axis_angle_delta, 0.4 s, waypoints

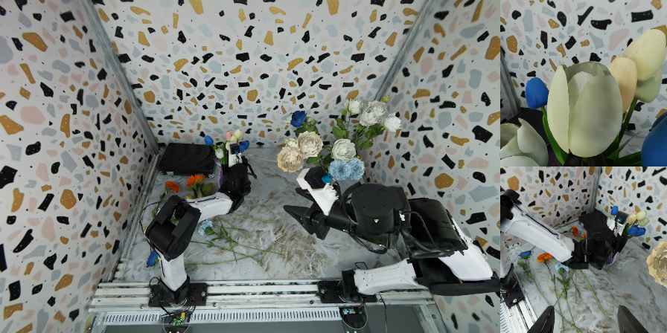R 117 -54 462, 58 69 -42, 78 -62 7, 51. L 463 128 269, 95 30 5, 30 -95 -4, 3. Camera -130 61 881, 64 -2 -76, -2 -100 1

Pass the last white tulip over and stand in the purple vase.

right position: 0.0 0.0 0.0; gripper: 5.1
left position: 0.0 0.0 0.1; gripper: 3.7
